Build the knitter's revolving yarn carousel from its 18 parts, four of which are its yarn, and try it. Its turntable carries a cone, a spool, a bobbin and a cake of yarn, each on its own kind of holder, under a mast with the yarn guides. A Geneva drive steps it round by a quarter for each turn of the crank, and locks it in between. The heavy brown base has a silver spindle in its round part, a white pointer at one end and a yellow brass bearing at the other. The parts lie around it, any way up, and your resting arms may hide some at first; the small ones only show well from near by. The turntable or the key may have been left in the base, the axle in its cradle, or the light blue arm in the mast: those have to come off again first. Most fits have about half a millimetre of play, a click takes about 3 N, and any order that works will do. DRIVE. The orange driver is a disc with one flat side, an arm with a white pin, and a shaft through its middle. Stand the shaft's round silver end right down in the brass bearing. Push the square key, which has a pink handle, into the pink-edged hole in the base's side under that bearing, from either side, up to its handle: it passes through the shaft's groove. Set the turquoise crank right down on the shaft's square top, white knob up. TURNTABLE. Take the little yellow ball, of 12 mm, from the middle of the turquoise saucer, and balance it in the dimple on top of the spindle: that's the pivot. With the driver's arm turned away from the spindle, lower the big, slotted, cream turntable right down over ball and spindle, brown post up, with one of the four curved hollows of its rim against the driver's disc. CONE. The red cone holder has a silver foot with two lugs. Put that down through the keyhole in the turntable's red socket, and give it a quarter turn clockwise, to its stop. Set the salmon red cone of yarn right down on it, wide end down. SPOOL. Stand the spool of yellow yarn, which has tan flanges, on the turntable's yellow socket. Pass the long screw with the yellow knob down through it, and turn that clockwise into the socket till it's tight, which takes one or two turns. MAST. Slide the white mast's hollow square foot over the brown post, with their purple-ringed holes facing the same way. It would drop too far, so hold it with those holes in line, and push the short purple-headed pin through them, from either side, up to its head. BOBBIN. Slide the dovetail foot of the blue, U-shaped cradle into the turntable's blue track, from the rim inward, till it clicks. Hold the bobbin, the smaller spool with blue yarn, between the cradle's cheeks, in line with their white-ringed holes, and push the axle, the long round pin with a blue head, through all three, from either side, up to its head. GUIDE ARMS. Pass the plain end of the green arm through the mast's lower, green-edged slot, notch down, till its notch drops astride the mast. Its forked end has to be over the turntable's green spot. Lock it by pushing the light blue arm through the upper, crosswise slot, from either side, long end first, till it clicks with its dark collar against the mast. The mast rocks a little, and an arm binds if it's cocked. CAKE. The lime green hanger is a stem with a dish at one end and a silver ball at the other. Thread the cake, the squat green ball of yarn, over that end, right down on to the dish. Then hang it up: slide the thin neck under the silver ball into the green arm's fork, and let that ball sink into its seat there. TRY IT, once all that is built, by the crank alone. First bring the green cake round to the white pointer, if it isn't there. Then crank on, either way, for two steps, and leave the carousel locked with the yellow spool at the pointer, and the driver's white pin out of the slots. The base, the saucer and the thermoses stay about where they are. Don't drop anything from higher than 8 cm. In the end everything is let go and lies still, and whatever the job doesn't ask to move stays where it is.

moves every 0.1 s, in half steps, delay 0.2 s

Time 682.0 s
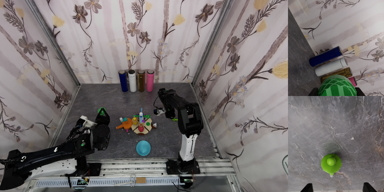C550 R549700369537593502497499600058 L441647341479509597544412518042

R509510489
R509506493
R509506491
R509506491
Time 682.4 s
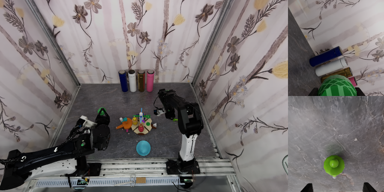C550 R549701368537593501499499600058 L441647341479509597545412518042

R507506493
R504504496
hold
hold
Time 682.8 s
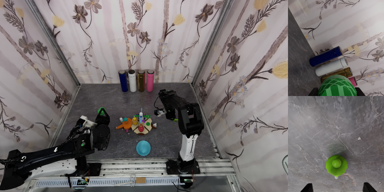C550 R550701367537593500500500600058 L441647341479509597545412518042

hold
R506516500
R510528499
R514536499
R512532503
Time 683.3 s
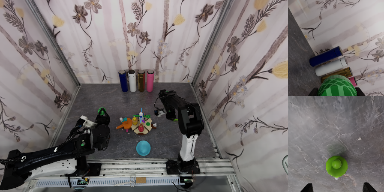C550 R551703367537593500501500600058 L441647341479509597545412518042

R507528507
R505526506
R506528504
R508528503
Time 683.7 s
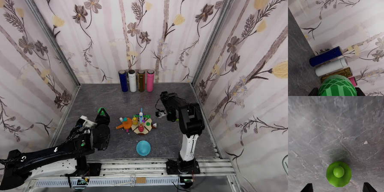C550 R553706367537593500502499600058 L441647341479509597545412518042

R508530503
R508530501494496498500
R506528500494496498500
R504526500494496498500
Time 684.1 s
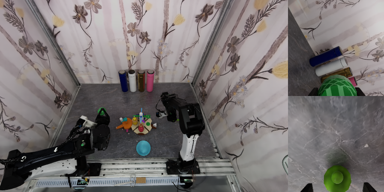C550 R554708367536593502502497600058 L441647341479509597545412518042

R504524498492496497500
R502522496492496497500
R502522496492498497500
R502522494492498497500
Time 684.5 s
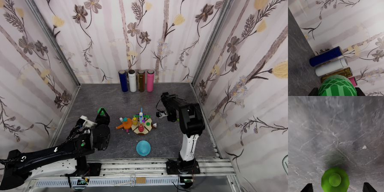C550 R554709368536593503502496600058 L441647341479509597545412518042

R502518496492498497500
R502510496
hold
hold
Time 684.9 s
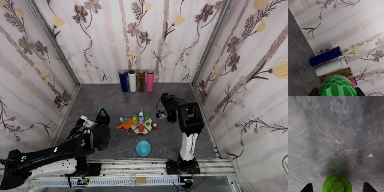C550 R554712367536593500501499600058 L441647341479509597544412518042

hold
R502498500500500500460
R502498500500500500460
R502498500500500500460
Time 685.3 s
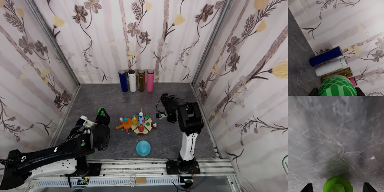C550 R554712367537593500501500600049 L441647341479509597544412518042

R500498500500500500468
R500498500500500500468
R500498500500500500468
hold
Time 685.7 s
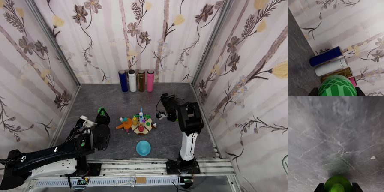C550 R554712367537593500501500600033 L441647341479509597544412518042

hold
R498488496498502500490
R497476490496504502490
R482456502503514508490
R464436517513522515490
R445434534522532524490
R431440538526538528490
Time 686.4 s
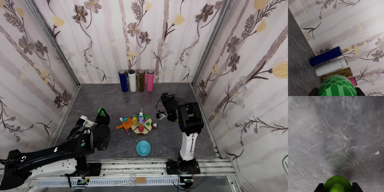C550 R554710366536593497503502600033 L441647341479509597544412518042

R420450540527542534490
R412456541527544538490
R408458541525546540490
R408458541523546542490
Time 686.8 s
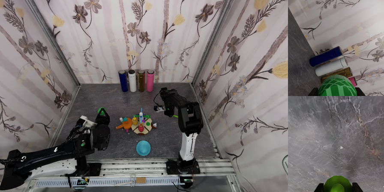C550 R547702373527596503519492598033 L441647341479509597544412518042

R404458540519546542490
R404460538516544544490
R403460536512544545490
R401462534508544547490
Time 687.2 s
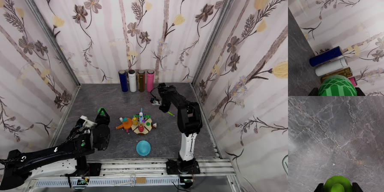C550 R536696379512599511541486590033 L441647341479509597544412518042

R399460534506542549490
R397456532504542548490
R397450528502542550490
R395446527500540552490
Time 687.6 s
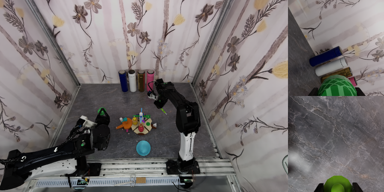C550 R525690384496599515560490580033 L441647341479509597544412518042

R394442523496538552490
R394438521494538554490
R392436517492536553490
R393432513489534555490
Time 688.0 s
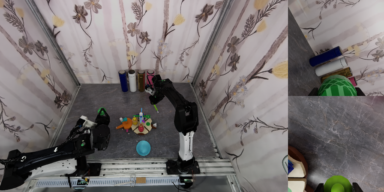C550 R513682388479596518574504567033 L441647341479509597544412518042

R393428511487532557490
R393426511485530557490
R391430513483528559490
R388434515483526559490
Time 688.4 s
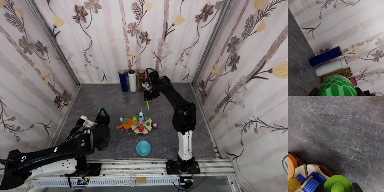C550 R501673389462590519582523553033 L441647341479509597544412518042

R389444513481522559490
R389448513481520559490
R389448511479518558490
R389448507477514558490
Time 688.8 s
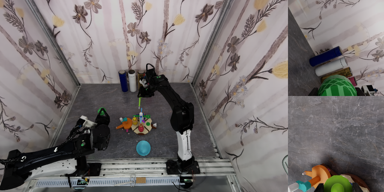C550 R489667390445582517580546538033 L441647341479509597544412518042

R392448501473512558490
R396452497471508558490
R401452490467504555490
R403454484465502553490
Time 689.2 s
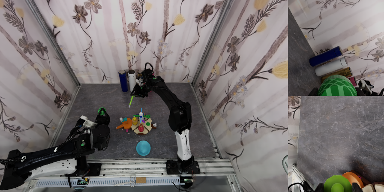C550 R476663389430570512571567522033 L441647341479509597544412518042

R407456478462498551490
R412458473460494549490
R416456467460490545490
R423456463458488543490
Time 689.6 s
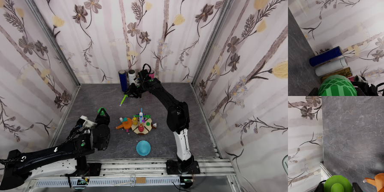C550 R465660387417556504556582505033 L441647341479509597544412518042

R427458458459486539490
R434460454459482537490
R440466455461480533490
R447470457465480529490
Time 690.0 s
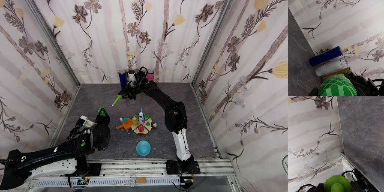C550 R456657382410542492543589487033 L441647341479509597544412518042

R459474462474482524490
R467484467480482520490
R472488474487484517490
R478496478491486515490
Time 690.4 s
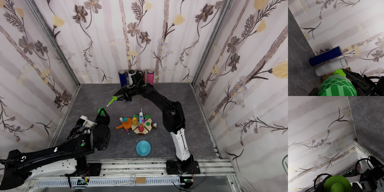C550 R450655377407531480536589472033 L441647341479509597544412518042

R480502478491486513490
R480502478493486513490
R480500478495486514490
R480498478497486514490
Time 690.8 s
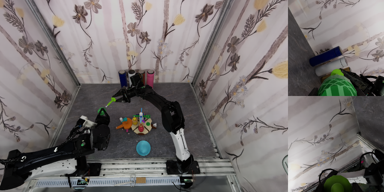C550 R448657374407527475535587465033 L441647341479509597544412518042

R483494483499488512490
R485492487501490512490
R489490489503492510490
R489492489505492510490
